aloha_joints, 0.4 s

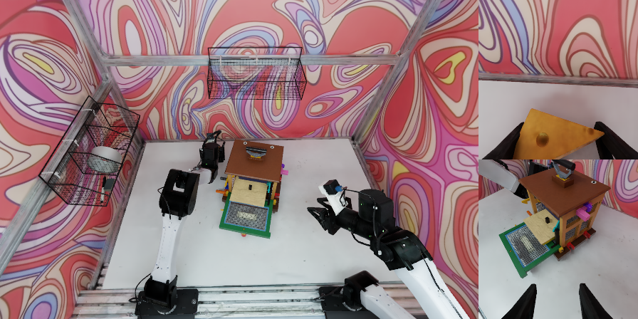R joints 19 39 46 -40 -17 -10, 218 -177 259, 66 55 -51, 63 -78 -2, 43. L joints -15 144 95 24 -17 -7, 649 188 48, 92 7 -39, 8 -100 1, 67. Camera -119 63 905, 63 -1 -77, -2 -100 -1
[-0.269, 2.505, 1.662, 0.427, -0.291, -0.125, 0.73, 0.337, 0.680, 0.800, -0.701, -0.301, -0.183, 0.47]

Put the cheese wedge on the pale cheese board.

[-0.269, 2.475, 1.664, 0.422, -0.292, -0.120, 0.69, 0.337, 0.680, 0.800, -0.701, -0.301, -0.183, 0.47]
